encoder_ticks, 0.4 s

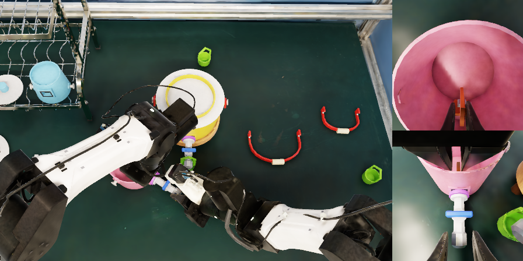R joints 49 94 27 29 -7 -6, 235 -6 41, 42 67 -61, 85 -53 0, 31. L joints -44 115 86 -64 -11 -101, 285 78 63, 10 18 -98, 84 -55 -2, 13. Camera -4 4 866, 43 -6 -90, -3 -100 5
2610,3118,2355,2378,1965,1982,31,1549,3360,3030,1318,1920,900,13

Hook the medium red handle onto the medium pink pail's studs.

2597,2977,2308,2275,1955,1973,32,1550,3332,3100,1234,1920,901,13
